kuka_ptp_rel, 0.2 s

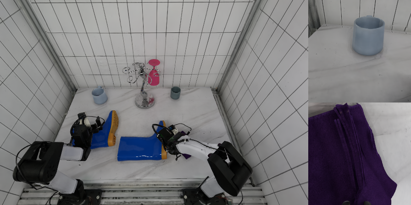R joints 41 86 44 -44 40 21, 253 -230 62, 46 -45 -77, 16 -81 57, 11. L joints -4 90 18 58 -14 -5, 386 322 116, 95 19 -23, 20 -98 4, 93. Camera -122 -60 882, 64 0 -77, -1 -100 0

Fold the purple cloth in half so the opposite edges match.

R: PTP_REL {A1 0.19, A2 0.03, A3 -0.10, A4 -0.02, A5 0.07, A6 -0.19}
R: GRIP(0.0)
